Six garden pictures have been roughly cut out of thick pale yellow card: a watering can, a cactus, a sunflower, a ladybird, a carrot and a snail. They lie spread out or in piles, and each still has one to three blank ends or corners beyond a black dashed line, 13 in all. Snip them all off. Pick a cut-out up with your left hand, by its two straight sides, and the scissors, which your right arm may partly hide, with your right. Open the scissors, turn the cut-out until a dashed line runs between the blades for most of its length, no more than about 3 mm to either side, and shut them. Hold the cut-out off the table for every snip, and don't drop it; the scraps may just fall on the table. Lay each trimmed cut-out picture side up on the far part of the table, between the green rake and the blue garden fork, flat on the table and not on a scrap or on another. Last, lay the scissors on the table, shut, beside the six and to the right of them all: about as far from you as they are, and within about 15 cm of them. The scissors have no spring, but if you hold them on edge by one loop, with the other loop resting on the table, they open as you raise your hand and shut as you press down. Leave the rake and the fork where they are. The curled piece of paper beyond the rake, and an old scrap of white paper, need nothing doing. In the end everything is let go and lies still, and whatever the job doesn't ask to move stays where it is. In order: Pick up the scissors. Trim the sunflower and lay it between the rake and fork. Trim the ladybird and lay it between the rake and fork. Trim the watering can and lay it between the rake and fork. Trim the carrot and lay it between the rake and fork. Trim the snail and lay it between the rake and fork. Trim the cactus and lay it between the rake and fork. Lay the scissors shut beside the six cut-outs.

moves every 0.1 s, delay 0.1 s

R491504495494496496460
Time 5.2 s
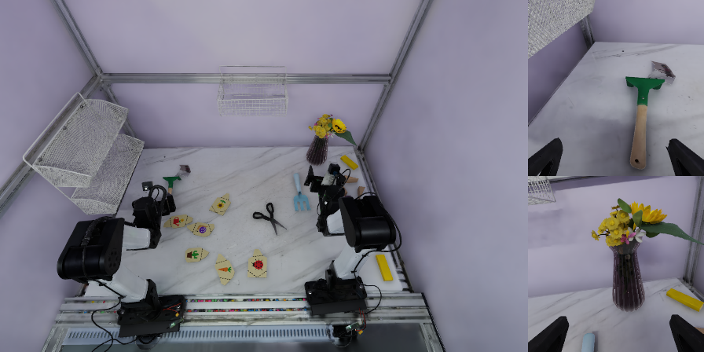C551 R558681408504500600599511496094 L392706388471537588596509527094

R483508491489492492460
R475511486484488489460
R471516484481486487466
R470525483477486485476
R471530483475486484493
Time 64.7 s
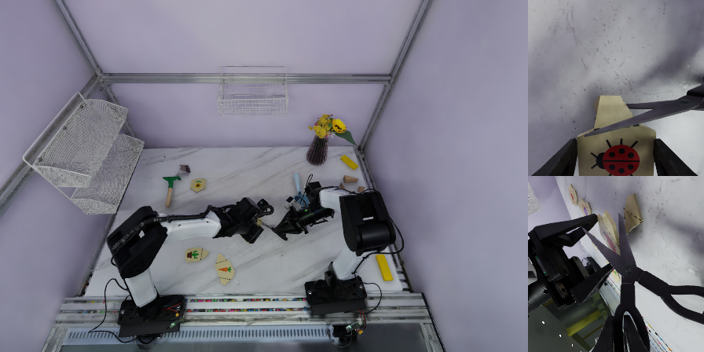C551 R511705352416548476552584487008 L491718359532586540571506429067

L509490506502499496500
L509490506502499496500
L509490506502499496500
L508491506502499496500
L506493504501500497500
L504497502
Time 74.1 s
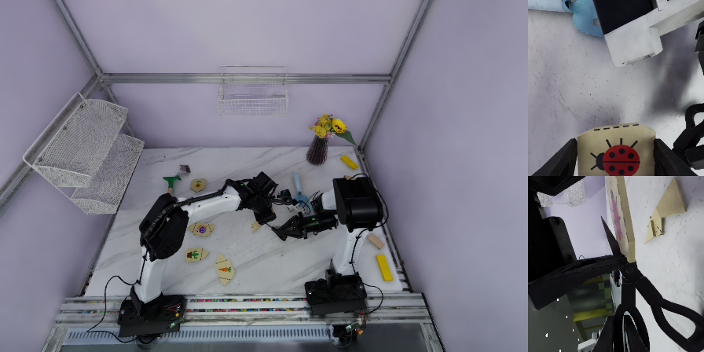C551 R513707353404520482520598500008 L506711371538589525532513406067

R500500494496498482493 L498506501498493499500
R499496495489501480493 L495502504498487498500
R500495496482503477493 L492495506499481497500
R501496497478505476493 L489495507500478497500
R502500498482505481493 L488493508501475497500
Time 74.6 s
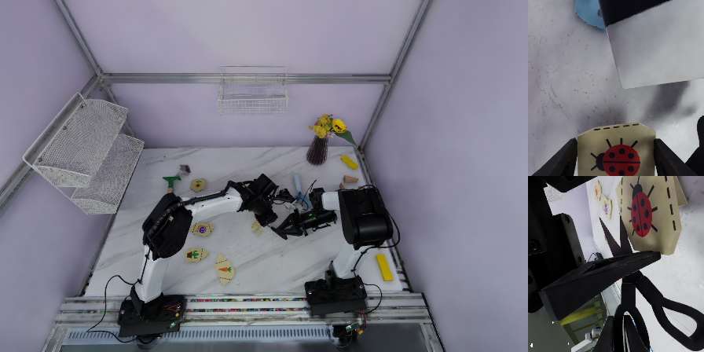C551 R512704352410537478539592499008 L507715371537590525545506411067

R504502497487505487493 L488491509502474498500
R505505497491504492493 L487488509502474498500
R505506498493502493493 L487486509502473498500
R505507498495502494493 L487486509502473498500
R505507499496501494493 L487486508502473498500
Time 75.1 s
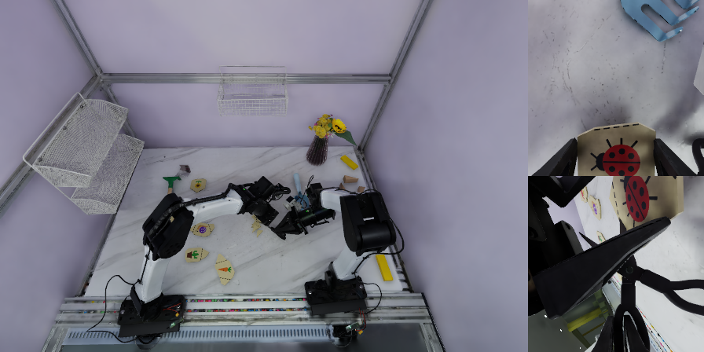C551 R511703352413543476547588489009 L505716374532589532570501429067

R504506499497501495493 L487486508502473498500
R503505499498501497493 L487486508501473498500
R502502499 L488485509502473498500
L489484510502473498500
L491484511503473498500
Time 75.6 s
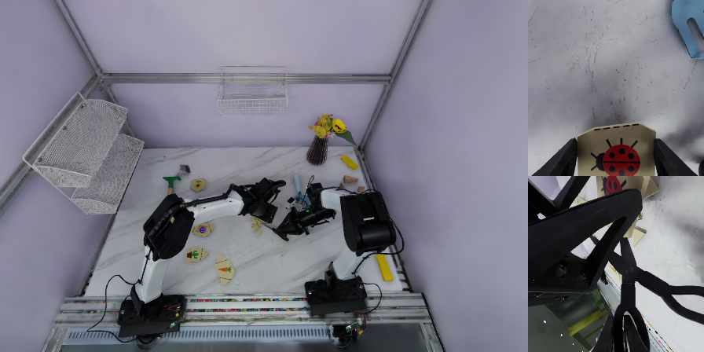C551 R512705352415547476551585486008 L502716375523590538589496455067

L491485511503473498500
L490486510503473499500
L489486509502473499500
L493486504503479500500
L495486500503485501500
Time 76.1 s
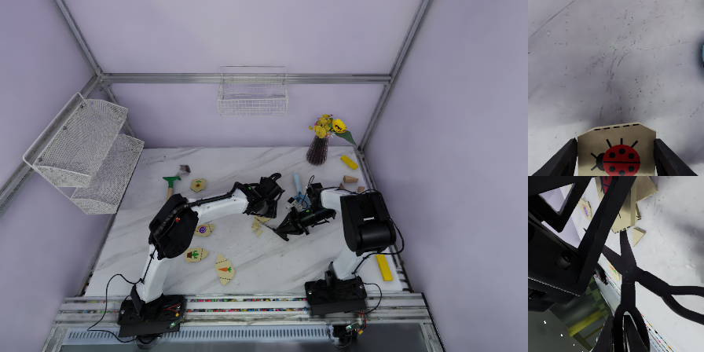C551 R513705352415547476551585486008 L501716378514590541599492485067

L497487497504490502500
L497486499504494502500
L497486501505496503500
L498485501505497503500
L500486500506498503500
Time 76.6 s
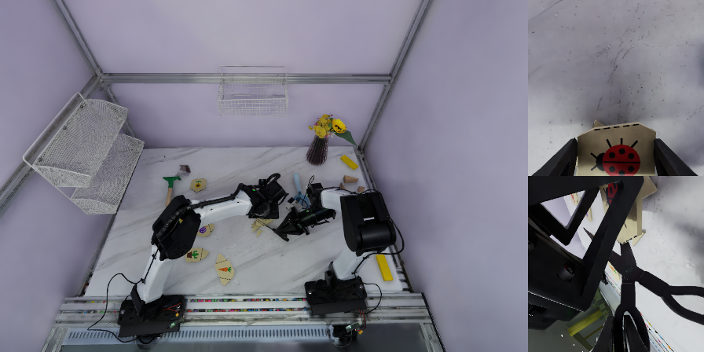C551 R513705351415547476551585486008 L502716375510591541599490496067

L499486501506499503500
L497486503505500503500
L495486505505500503500
L494486506505500503500
L494486506505500503500
L494486506505500503500
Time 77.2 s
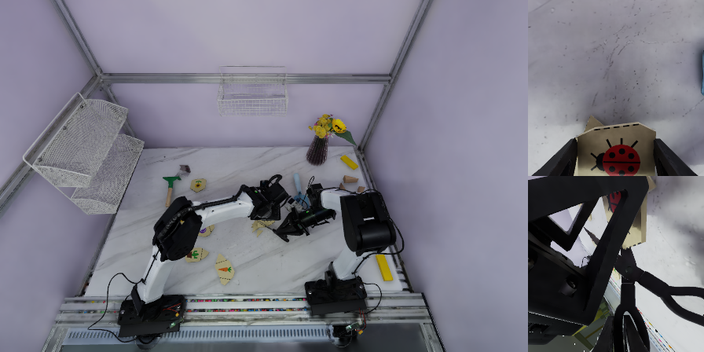C551 R513705351415547476551585485008 L504716374510590542600491497067

L495487505505500503500
L497487504504500502500
L499489503503501501500
L500490501
L501492500
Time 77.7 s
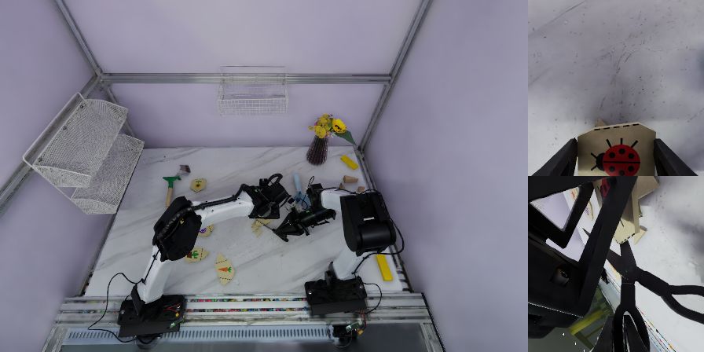C551 R512704351415546476550585485008 L502715375506589545600494498067

L501493500
L502494499
L502495499
L501497499
hold
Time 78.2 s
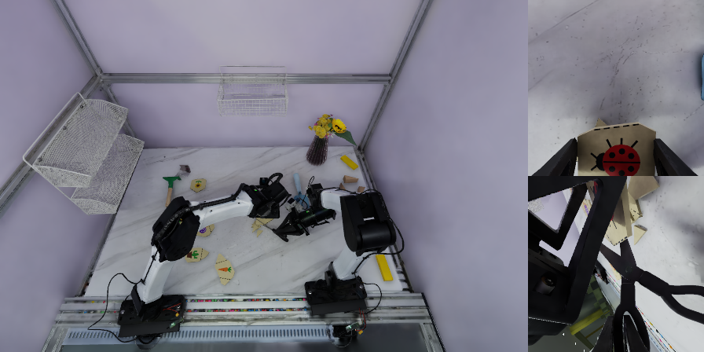C551 R512704351415546476550585485008 L502713375507589546600494497067

hold
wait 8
R501504500504499506493
R503507500509498512493
R503510498512497518493
R502512496513496521493
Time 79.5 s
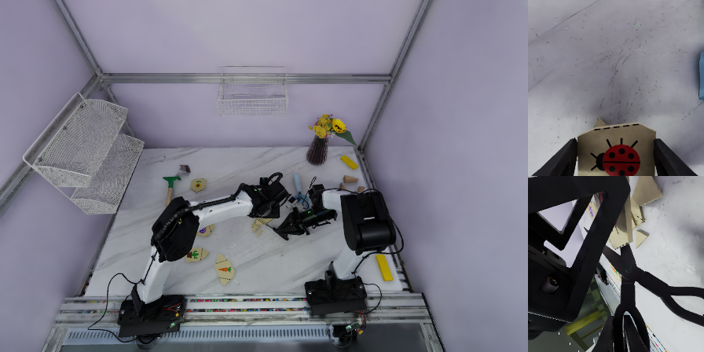C551 R513705352412543478546588491008 L502712375507589546600494497067

R501511495515495522493
R501509496517496523493
R501513495512496515493
R500516494507496507493
R499519495504496500493
